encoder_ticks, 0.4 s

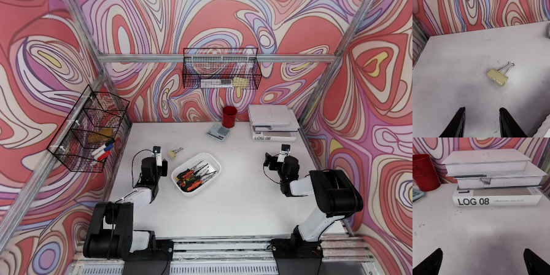R joints 2 99 26 53 4 4, 416 -304 91, 94 -5 -34, -7 -100 -4, 92. L joints -3 78 25 25 -5 8, 376 295 117, 89 4 -45, -2 -99 -15, 37. Camera -129 68 898, 64 -1 -77, -1 -100 0
2068,3175,2340,2655,2093,2095,92,2017,2930,2334,2336,1991,2140,37

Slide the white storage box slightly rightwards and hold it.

2068,3175,2340,2655,2093,2095,92,2043,2935,2457,2087,2213,2251,36
